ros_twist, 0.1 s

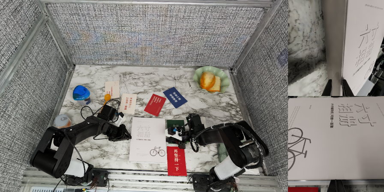R 199 -88 22, -1 84 -54, 100 -1 -2, 0. L 198 120 45, -1 -67 -75, 1 -75 67, 14. Camera -132 24 933, 56 2 -83, 4 -100 0

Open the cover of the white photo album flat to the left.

right_twist: {linear: {x: -0.001, y: -0.004, z: 0.050}, angular: {x: 0.00, y: 0.00, z: 0.00}}
right_gripper: {position: 0.000}
left_twist: {linear: {x: 0.000, y: 0.000, z: 0.000}, angular: {x: 0.00, y: 0.00, z: 0.00}}
left_gripper: {position: 0.014}
